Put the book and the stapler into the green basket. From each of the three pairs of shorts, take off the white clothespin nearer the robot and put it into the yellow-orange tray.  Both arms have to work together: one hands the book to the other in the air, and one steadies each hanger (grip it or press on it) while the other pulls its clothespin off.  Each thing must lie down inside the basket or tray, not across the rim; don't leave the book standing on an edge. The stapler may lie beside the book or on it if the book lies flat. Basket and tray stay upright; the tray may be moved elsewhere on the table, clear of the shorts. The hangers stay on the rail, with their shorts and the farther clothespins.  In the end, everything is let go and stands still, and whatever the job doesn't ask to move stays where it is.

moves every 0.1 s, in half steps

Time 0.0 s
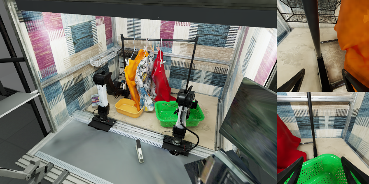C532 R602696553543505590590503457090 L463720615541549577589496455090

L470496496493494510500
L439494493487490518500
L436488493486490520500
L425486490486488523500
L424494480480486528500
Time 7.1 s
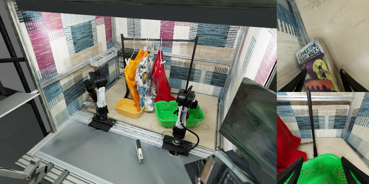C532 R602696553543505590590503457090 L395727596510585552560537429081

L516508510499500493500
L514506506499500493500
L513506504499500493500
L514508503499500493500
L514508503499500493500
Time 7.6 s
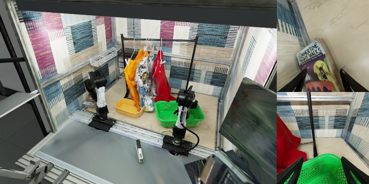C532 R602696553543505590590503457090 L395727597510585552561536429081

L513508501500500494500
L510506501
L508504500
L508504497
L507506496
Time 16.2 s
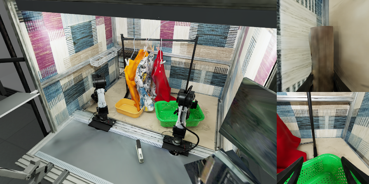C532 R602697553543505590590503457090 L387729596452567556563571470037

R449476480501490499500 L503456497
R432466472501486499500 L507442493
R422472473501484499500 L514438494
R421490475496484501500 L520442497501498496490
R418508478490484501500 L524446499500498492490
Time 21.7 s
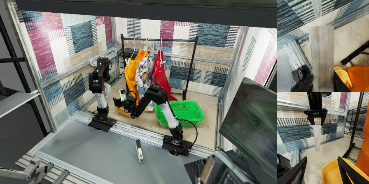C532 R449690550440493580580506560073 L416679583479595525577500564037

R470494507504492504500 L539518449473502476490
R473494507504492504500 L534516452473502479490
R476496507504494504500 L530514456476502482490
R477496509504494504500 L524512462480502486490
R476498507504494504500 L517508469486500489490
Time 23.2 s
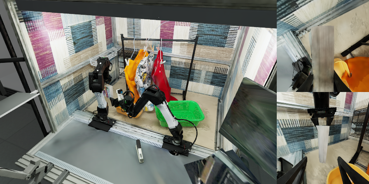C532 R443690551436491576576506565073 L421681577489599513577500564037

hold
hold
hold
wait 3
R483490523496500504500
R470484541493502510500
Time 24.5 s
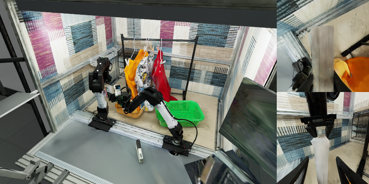C532 R436684561438486577576512563065 L421681577489598514577500564037

R482522518490498496491
R483522514490498496491
R483522514492498497495
R484520513493498496500
R486518514493498496500
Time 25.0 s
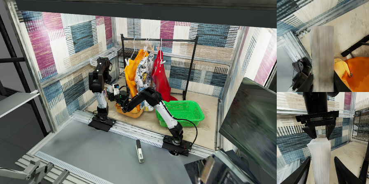C532 R433684564438486577576513563056 L421681577489598514577500564037

R486516514493500496500
R487516513493500496500
R490518507493500496460
R494520503493498496460
R499522501493500496463
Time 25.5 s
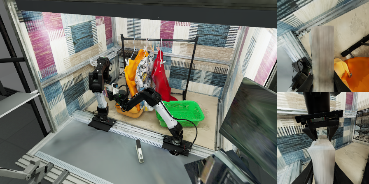C532 R431683565437486577575513564033 L421681577489598514577499564037

R500522503493502496468
R501522504493502496468
R501522504493502496468
R500522503493502496490
R500520503493500496490
R500520503493500496490
R500520503493500496490
R500520503493500496490
R500518503493500496490
R500518503494502497490
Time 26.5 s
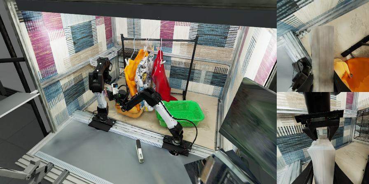C532 R431684565437487576575513565033 L421682577489598514577500564037

R501518501494502497490
R503518503494502497490
R503516503494502497490
R503514503
R503514503
R503512503
R503512503 L503498500
R503512503 L503498500
R503512503 L503498500
R503512503 L503498500
R503512503 L503498500
R503512503
R503512503
R503512503
R503502503499502499490 L503496500501500499508
R503492503501502501490 L503496500
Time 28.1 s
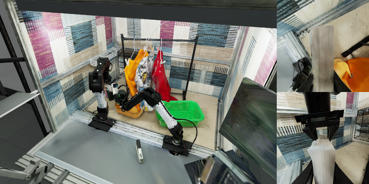C532 R431684565437487576575514565033 L421682577488598513577501564037

R503482503 L501494501501500499532
R503472503506502503490 L501492501501500499531
R506438494516500507490 L494474503516498499522
R501358482534496525490 L490462504525498497500
R494312477543492537490 L489472503521496499500
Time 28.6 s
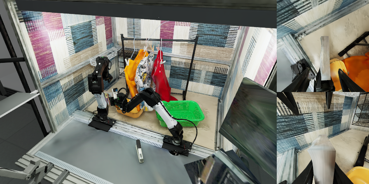C532 R433702567441510580580513558033 L421676577490596525578492562071

R496314479543492534490 L492484506513496499500
R496314482543492534490 L496506510
R494314480543492534490 L497516511494496500500
R493314482543492534490 L496518510494496500500
R493314482543492534490 L496516510494494500500
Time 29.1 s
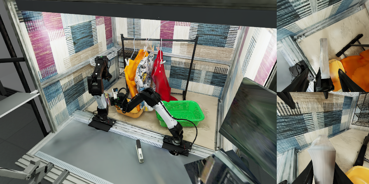C532 R434702567441510580580513558033 L421673577491595530578488561071

R496316484544492535490 L494516508494494500500
R496322484543494537490 L496514504494496500500
R497338486538494535490 L497510500
R515354467531496534490 L494482500513498499500
R531374449523496528490 L489456503531500497500
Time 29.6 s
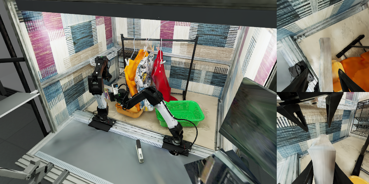C532 R435687565439501579579510561033 L420674579491595530577488562071

R552390436509498523490 L487432504544506496500
R559398435501498518490 L490420507551514497500
R569398447487500516490 L497416511550526501500
R578402462476500513490 L501414518547534504500
R578424467469500509490 L507416521544538507495
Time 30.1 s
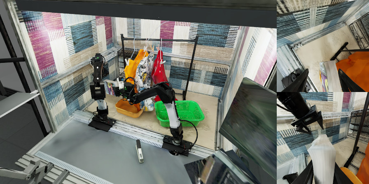C532 R448666553437503577577515562033 L416662578494584554579471553071

R573450469466498506490 L513420521540540508495
R561484470466496500490 L518428518535540510500
R556510472465494496490 L526430523535540510500
R558518470463494494490 L531428525535538510500
R559514466463494494490 L534426525535538510500
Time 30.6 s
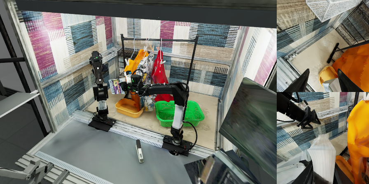C532 R462656544435520573576524561033 L418653581503573568588467533067

R562502466466494497490 L538422530537536508493
R565494466469496500490 L543424531537534508493
R565492469469496500490 L548426534537534508500
R542496480476498501490 L541436527530528507500
R541494484477500503490 L540434528530528507500
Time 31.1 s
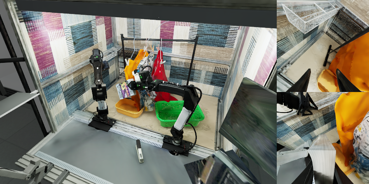C532 R478655535434537566575530558033 L423644585512563577593466513060

R544488484477500503490 L544430530533528507500
R558478481477502506490 L551424531534530508500
R544468490483502509490 L542436528530526507500
R545466491484504510490 L540432528533524507493
R545472491484506507490 L544430527533526507493
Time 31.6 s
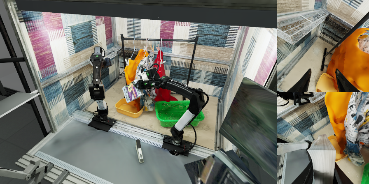C532 R492653530436548560577535554033 L430637590521554581595468497056

R557480489480506506490 L554424528535530507500
R542484494484506504490 L544430524533524507500
R544480496486508506490 L544430524534524506500
R544482496486508506490 L548428523534526506500
R555484496483510506490 L555420527537528506500
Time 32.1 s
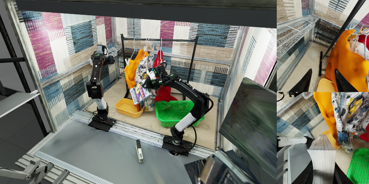C532 R506651524440556557580539546033 L438631595531546583594472481054

R542484503489510506490 L547424518534524506500
R542484500489512506490 L548424517537524506493
R545486500487512504490 L551424517537526506493
R557486500484516504490 L559420520538528507500
R544486507489514503490 L548426517534524506500
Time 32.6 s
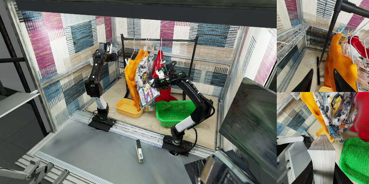C532 R522648520447561558584542534033 L446624600541536584591478465047

R542490506489514503490 L551426514535524504500
R545496506487516501490 L552424513537526503500
R561498507486520500490 L564418513538530504500
R544496510492516500490 L552424510535524504500
R545500511492516500490 L558422510538526504493
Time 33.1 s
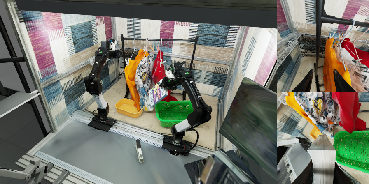C532 R536647516457566561589542517033 L455617604550528582587485452046

R551506514489518500490 L562420508541526504493
R558508518486522500490 L568418511542528503500
R564514527484524499490 L574414511544530504500
R561522530482522501490 L574412511547532504500
R555526532482518501490 L572414507545530503500
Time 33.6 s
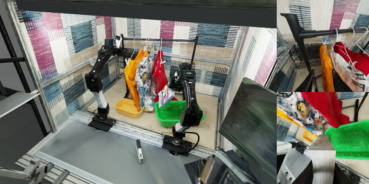C532 R552649513472572563591541494033 L467610609562517577578497438041

R554536539482514504490 L564422501541526501494
R552546549479508507490 L555428496538524501494
R558556558477510511490 L551430494537522500500
R541550552480504511490 L540438491533518499500
R533564552480498517490 L527448487527514499500
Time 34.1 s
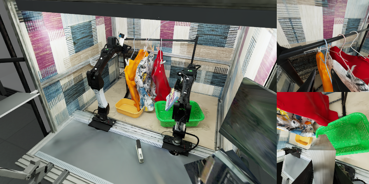C532 R563657517480580556589539476033 L475604612569508572571507430035

R530572552482494521490 L516454484521510499500
R534580554482496524490 L511458483518508499500
R530566552486496520490 L511462483516508499500
R519560552490492521490 L511464486514508497500
R511556548493492521490 L510470487511506497500
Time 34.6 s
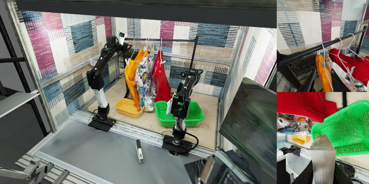C532 R568668520474585546586542472033 L476600610571503570569510429035

R507556544493492524490 L507482493507504499500
R506554540492494523490 L504494496
R506546537493496521490
R503540534494496520490
R503538531494496520490
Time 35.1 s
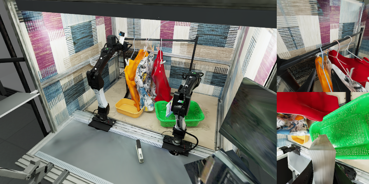C532 R570674523468585543585545473033 L477598609572501569568512428035

R501538530494498520490
R501538530493498521490
R501538527493498521490
R500534525494498520490
R497530523494500520490
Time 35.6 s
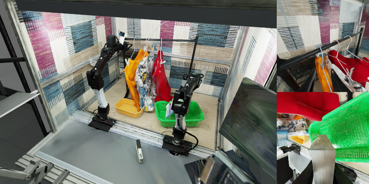C532 R570678524466585541584547473033 L477598609572501569568512428035

R496524521494500517490
R497522520494500517490
R497522520494500517490
R496522518494500517490
R497520517496500516490
